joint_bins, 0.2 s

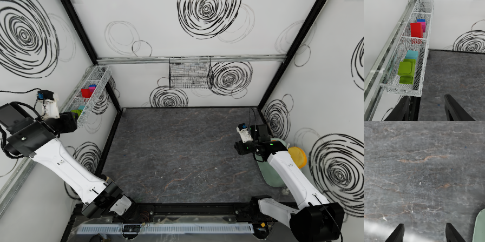R joints 7 65 55 -46 -4 -7, 290 -257 172, 54 14 -83, 26 -97 1, 50. L joints 54 83 121 -76 39 26, 264 494 452, 87 13 -48, 14 -99 0, 44. Camera -125 55 885, 64 0 -77, -1 -100 -1

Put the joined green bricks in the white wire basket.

128 128 128 128 128 128 140 112 124 131 128 106 112 122
